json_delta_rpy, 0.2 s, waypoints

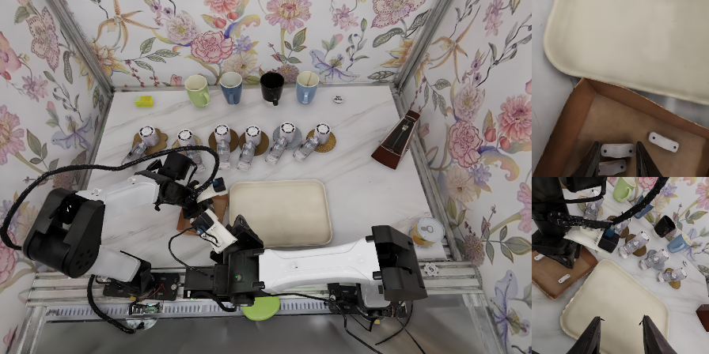R 119 45 203, 87 17 -47, 43 -72 54, 37. L 238 153 25, 14 -51 -85, -94 -33 4, 28. Camera -137 -41 878, 50 3 -87, 7 -100 0

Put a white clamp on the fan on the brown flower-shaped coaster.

{"right": {"position": {"x": 5.5, "y": 16.7, "z": -28.2}, "rotation": {"roll": -4.9, "pitch": 8.1, "yaw": 1.8}, "grip": 0.38}, "left": {"position": {"x": 21.4, "y": 4.7, "z": 49.2}, "rotation": {"roll": -1.3, "pitch": -2.2, "yaw": 2.4}, "grip": 0.00}}
